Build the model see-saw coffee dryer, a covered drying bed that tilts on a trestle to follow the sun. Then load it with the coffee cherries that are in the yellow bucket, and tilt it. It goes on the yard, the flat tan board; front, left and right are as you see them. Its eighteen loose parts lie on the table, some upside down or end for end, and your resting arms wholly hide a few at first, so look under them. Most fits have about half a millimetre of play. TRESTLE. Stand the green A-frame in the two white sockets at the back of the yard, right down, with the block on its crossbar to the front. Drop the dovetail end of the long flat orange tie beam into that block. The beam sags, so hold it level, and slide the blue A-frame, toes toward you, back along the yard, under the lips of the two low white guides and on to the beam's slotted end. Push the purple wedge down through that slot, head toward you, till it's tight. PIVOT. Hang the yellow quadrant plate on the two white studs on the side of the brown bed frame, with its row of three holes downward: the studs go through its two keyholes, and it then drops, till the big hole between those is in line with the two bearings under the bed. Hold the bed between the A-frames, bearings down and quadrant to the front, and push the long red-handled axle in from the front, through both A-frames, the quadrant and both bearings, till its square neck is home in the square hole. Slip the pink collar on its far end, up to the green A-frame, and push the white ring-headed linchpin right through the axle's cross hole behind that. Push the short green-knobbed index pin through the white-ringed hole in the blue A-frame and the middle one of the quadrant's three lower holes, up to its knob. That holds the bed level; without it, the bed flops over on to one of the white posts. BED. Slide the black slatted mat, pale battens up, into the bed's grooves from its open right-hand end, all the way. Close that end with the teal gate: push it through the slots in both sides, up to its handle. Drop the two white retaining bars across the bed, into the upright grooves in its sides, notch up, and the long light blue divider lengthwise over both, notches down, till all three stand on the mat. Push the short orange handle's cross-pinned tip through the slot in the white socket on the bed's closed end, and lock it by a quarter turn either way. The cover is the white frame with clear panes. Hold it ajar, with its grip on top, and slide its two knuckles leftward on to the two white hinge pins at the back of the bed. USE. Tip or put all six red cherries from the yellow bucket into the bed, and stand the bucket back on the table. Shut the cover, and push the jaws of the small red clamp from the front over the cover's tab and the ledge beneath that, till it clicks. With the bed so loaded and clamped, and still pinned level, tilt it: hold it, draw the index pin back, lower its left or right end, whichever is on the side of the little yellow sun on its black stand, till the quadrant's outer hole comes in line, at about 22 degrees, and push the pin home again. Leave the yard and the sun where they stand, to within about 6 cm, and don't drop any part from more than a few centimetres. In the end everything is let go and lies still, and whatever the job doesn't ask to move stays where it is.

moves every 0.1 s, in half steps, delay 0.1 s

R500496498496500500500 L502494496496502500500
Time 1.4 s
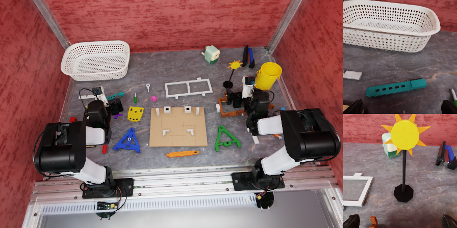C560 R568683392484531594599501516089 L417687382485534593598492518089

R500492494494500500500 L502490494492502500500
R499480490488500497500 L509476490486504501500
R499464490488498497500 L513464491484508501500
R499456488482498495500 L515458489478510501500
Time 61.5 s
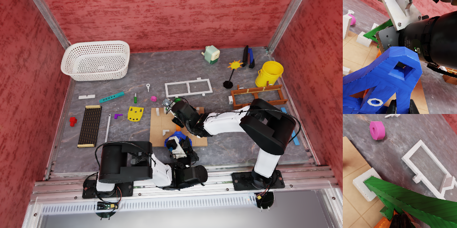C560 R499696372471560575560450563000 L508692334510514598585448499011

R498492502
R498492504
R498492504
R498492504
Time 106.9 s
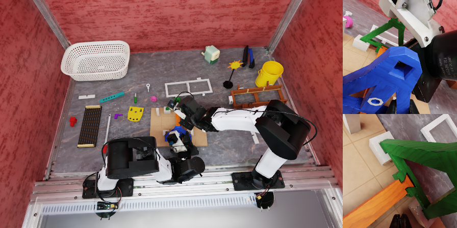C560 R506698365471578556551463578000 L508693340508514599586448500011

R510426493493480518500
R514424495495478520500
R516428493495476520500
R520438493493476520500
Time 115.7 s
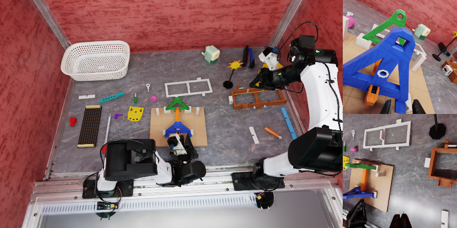C560 R569649369454582533589543517000 L507693337509515598588452499023

L514440463507500478500
L518430461507500476500
L518416467509498479515
L514408473509496483515
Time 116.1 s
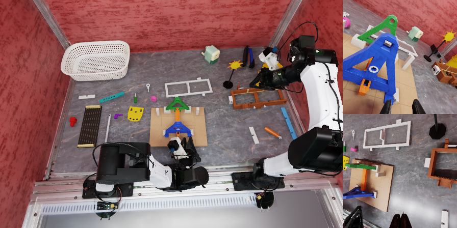C560 R569649369454582533589543517000 L510687331512512599584446496026

L502398498508490496508
L495390518507486510500
L483388547504482528500
L470396568501478546500
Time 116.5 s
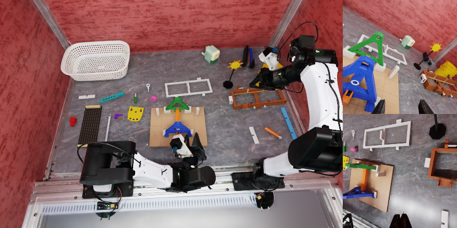C560 R569649369454582533589543517000 L513673331509508599583445497037

L453412589496476564500
L442422597491478578500
L456450564490488562500
L478470527492498540500
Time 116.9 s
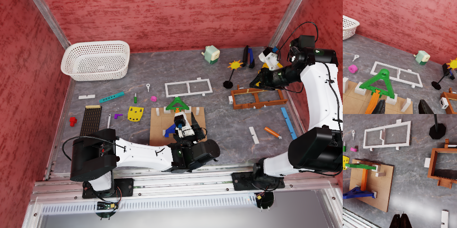C560 R569649369454582533589543517000 L506660347491509599594469512037

L498484500495506518500
L504486492496508506500
L506484492498506498500
L504484492498506496500
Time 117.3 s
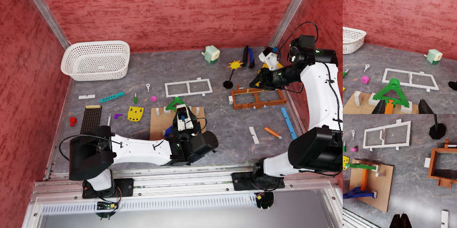C560 R569649369454582533589543517000 L503659349488510599598484514037

L504482494500504494500
L502484496500502492500
L502492498
hold
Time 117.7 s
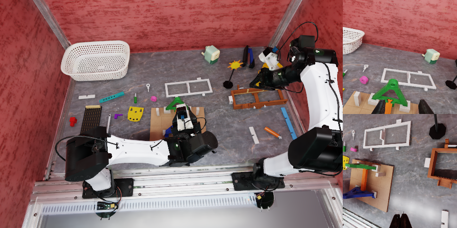C560 R569649369454582533589543517000 L504657349490511599598483512037

hold
hold
L476488537493492524500
L452474573485486549500
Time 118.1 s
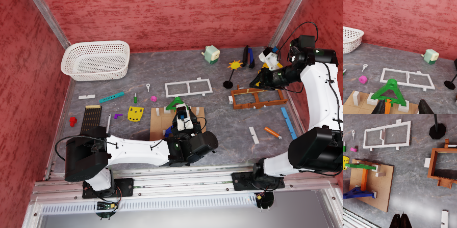C560 R569649369454582533589543517000 L504657349490511599598482512037

L426468598476482571500
L412472603469484582500
L408486591459490590500
L409498583453494591500
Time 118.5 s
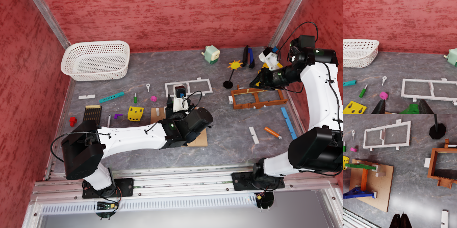C560 R569649369454582533589543517000 L495652362477515596597505522037

L405508575445498589500
L402514568441502587500
L400524558435506582500
L399530552431508580500
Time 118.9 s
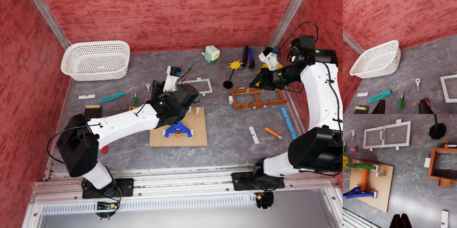C560 R569649369454582533589543517000 L477650376462526589583552520037

L399536542426512574500
L402540536422514568500
L404554526418520561500
L407566519412522557500
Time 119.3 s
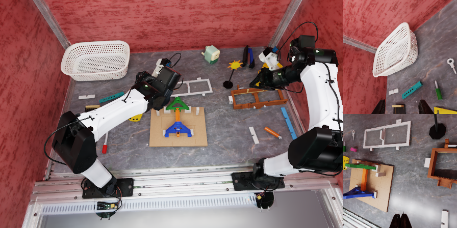C560 R569649369454582533589543517000 L459651384453540579562579498037

L409580509409526551500
L414584501405530544500
L420588489404534532500
L427590480402536524500
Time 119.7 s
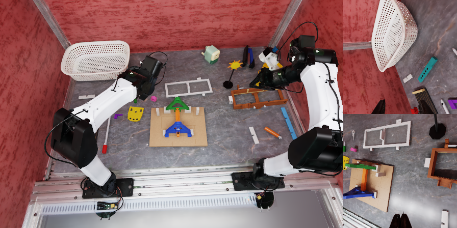C560 R569649369454582533589543517000 L443659386448557563541582460037

L438596468403540512500
L446600457402542504500
L459606445404544490500
L471606440407544480500
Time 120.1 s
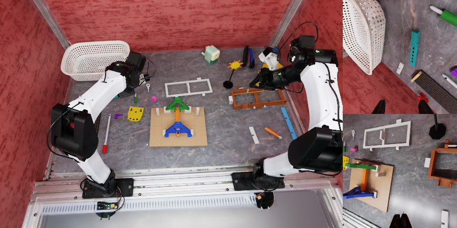C560 R569649369454582533589543517000 L431670382451577541528558424037

L488606435416544471500
L500606436422542463500
L514604441434536460500
L519606445444530459500
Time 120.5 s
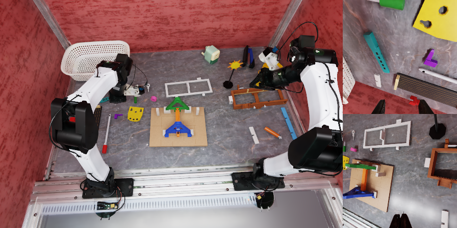C560 R569649369454582533589543517000 L427681376464591519519527406037

L519598453458522467500
L514592461469516476500
L510566475481510485500
L507546484487506489500
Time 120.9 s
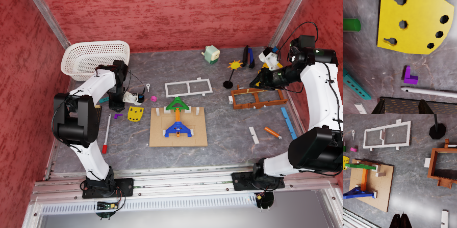C560 R569649369454582533589543517000 L429693370480598503510505401037

L503532488490502493500
L501530488490502495500
L499530486488500495500
L499530484488500495500
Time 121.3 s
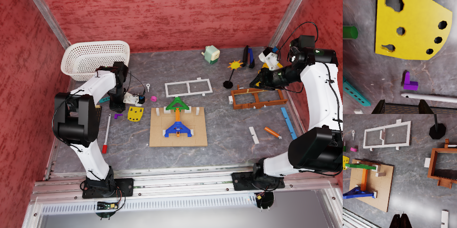C560 R569649369454582533589543517000 L429694371482598503509505400037

L499528484490500497500
L501518488492500498500
L502506496
hold
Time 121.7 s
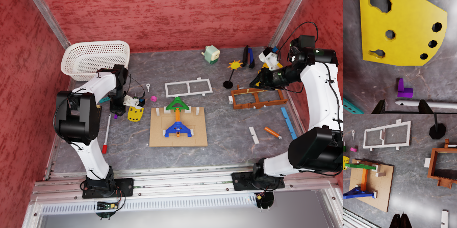C560 R569649369454582533589543517000 L429698369484599499509500400037

hold
L498496502
L498496502
L498496502
L500496502
L500496502
hold
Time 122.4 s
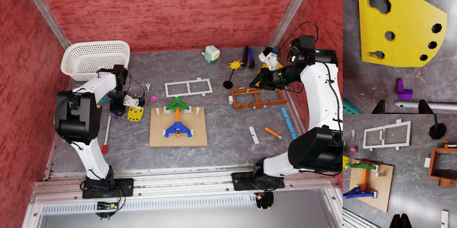C560 R569649369454582533589543517000 L429698369484599498509500400037

hold
hold
hold
hold
hold
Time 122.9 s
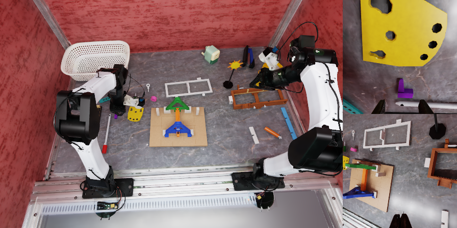C560 R569649369454582533589543517000 L429698369484599498509500400037

hold
L494514500502500504500
L488526501
L486532501
L486538499
L488536499
L490534499
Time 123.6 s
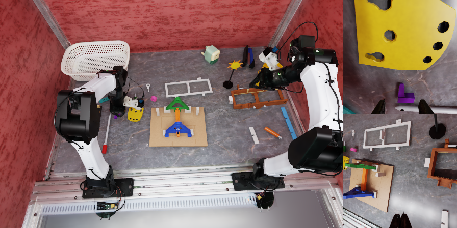C560 R569649369454582533589543517000 L428701369484599498509500400037

L490530499
L490530499
L492524500
L492522500
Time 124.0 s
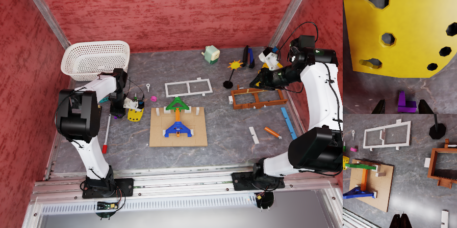C560 R569649369454582533589543517000 L428704369484599498509500400037

L492520498
L492518498
L492516496
L494514496
